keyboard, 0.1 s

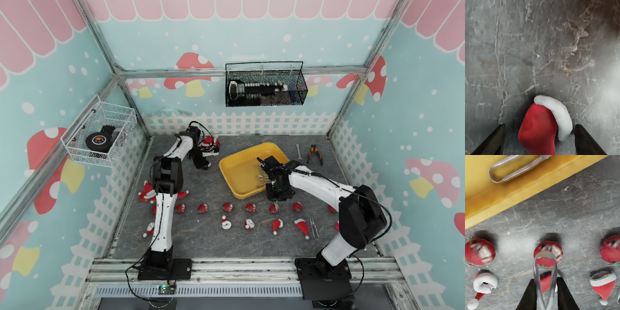R 187 787 382, 2 100 7, 100 -2 0, 18. L -162 866 632, 24 97 10, 36 1 -93, 63. Camera 884, 0 78 63, 100 0 0

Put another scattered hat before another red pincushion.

R> d8 f5 s11 x5 L> x9
